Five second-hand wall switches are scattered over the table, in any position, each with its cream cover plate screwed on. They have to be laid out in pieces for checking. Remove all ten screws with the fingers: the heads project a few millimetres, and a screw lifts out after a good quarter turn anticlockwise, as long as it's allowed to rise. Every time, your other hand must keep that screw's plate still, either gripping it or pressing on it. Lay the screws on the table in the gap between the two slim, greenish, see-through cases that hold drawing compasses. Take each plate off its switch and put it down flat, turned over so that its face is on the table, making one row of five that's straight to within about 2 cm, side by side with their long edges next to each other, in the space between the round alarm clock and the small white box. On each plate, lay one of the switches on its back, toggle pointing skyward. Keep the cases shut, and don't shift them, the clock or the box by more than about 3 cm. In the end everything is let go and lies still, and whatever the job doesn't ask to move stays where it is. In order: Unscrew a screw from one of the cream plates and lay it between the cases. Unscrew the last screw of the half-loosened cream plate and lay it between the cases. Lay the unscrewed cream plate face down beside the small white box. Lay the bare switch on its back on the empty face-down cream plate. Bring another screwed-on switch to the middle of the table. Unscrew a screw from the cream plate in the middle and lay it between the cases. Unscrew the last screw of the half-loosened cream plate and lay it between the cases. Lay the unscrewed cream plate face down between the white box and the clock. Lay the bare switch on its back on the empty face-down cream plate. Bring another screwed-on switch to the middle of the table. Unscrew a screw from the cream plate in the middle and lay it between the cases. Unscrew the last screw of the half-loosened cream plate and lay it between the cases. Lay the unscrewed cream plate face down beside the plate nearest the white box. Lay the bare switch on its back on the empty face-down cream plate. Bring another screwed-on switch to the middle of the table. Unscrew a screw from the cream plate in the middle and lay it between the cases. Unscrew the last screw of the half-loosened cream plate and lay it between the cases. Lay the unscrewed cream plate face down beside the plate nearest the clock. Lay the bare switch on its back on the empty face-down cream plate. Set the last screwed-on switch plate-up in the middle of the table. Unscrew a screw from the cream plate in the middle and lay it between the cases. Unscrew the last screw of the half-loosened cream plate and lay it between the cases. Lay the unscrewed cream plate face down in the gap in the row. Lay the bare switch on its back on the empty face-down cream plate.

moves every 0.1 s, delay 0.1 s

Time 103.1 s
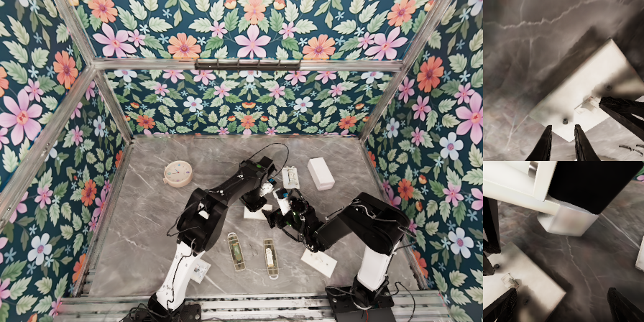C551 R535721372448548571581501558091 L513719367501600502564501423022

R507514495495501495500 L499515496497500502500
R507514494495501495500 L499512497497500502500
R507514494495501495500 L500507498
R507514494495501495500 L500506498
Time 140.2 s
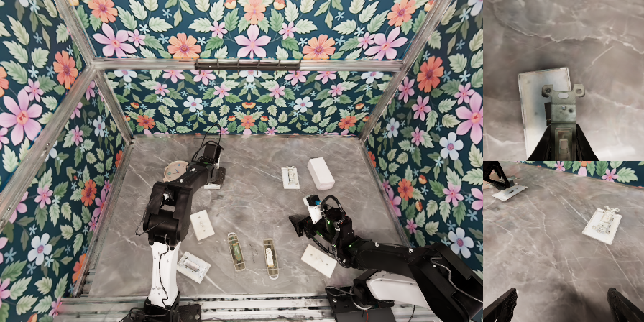C551 R558710360454549574585501552091 L477720404508586550599498488021

L487511517504487502490
L489508515504490502490
L491506515504492502490
L492507514504494502490
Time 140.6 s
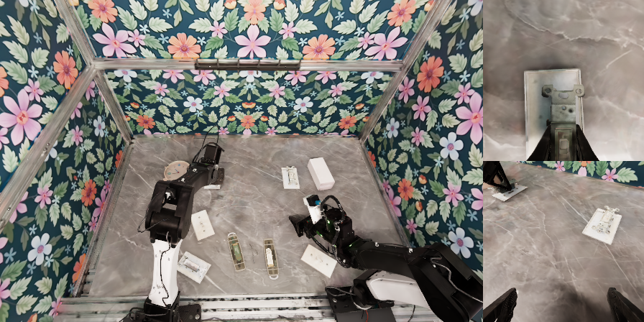C551 R558710360454549574585501552091 L475722405503586550600498496021

L493509514504495502490
L493508513504496502490
L493506512504497502490
L493505511503497503490
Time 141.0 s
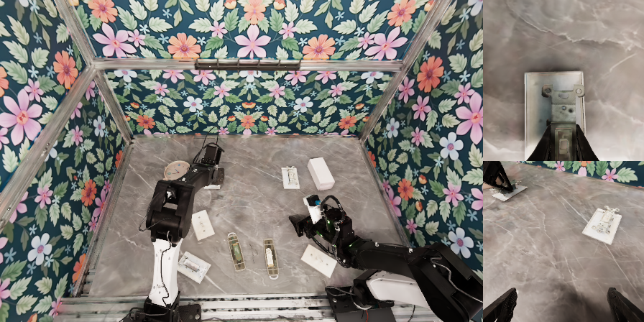C551 R558710360454549574585501552091 L475723406503586551600498498021

L493505510503497503490
L493506509502497503490
L492506509502497503490
L494505508502497502490
